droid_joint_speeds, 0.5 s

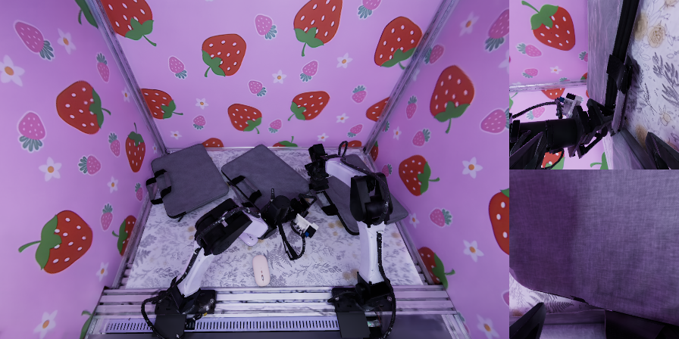R joints 12 128 98 -40 9 86, 503 -229 40, 36 -8 -93, -91 -27 -33, 93. L joints -52 125 62 49 12 93, 325 -163 97, 43 -88 -23, -10 20 -97, 92. Camera -123 63 879, 64 0 -77, -1 -100 -1

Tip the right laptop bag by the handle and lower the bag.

[0.07, 0.00, -0.05, 0.05, 0.27, 0.08, 0.00, 0.00, 0.00, 0.00, 0.00, 0.00, 0.00, 0.00]
